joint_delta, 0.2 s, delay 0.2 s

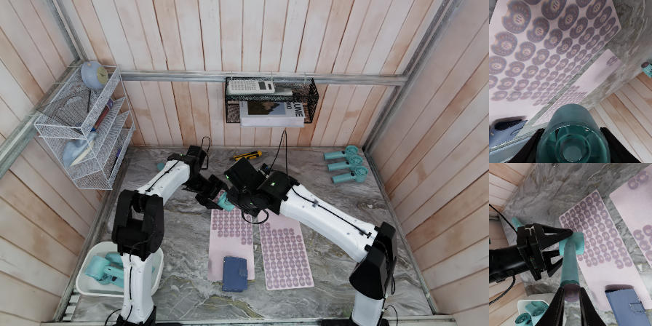R joints 51 108 106 -56 12 77, 329 39 221, 47 27 -84, -39 -79 -47, 19. L joints -14 123 100 -60 43 -56, 394 87 109, -8 -68 -73, 65 -59 48, 54. Camera -93 48 896, 64 -3 -76, -2 -100 3

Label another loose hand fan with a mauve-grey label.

R500506506498499500497 L500500500500500500459
